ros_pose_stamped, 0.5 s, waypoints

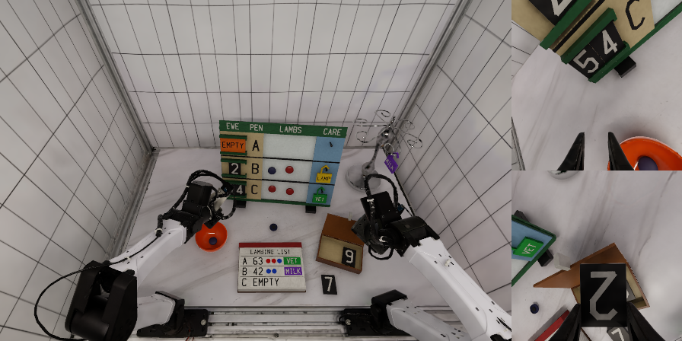R 218 -277 156, 45 -9 -89, -67 -69 -27, 43. L 335 206 133, 67 -13 -73, -57 -71 -40, 21. Camera -142 57 885, 65 0 -76, 0 -100 -1
right_pose: {position: {x: 0.2177, y: -0.2771, z: 0.1564}, orientation: {x: -0.889, y: 0.392, z: -0.231, w: 0.052}}
right_gripper: {position: 0.0431}
left_pose: {position: {x: 0.3346, y: 0.2062, z: 0.1327}, orientation: {x: -0.853, y: 0.370, z: -0.360, w: 0.079}}
left_gripper: {position: 0.0213}

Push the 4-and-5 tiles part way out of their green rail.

right_pose: {position: {x: 0.2554, y: -0.3009, z: 0.1750}, orientation: {x: -0.836, y: 0.486, z: -0.218, w: 0.129}}
right_gripper: {position: 0.0327}
left_pose: {position: {x: 0.3674, y: 0.1057, z: 0.1182}, orientation: {x: -0.600, y: 0.593, z: -0.473, w: 0.253}}
left_gripper: {position: 0.0046}
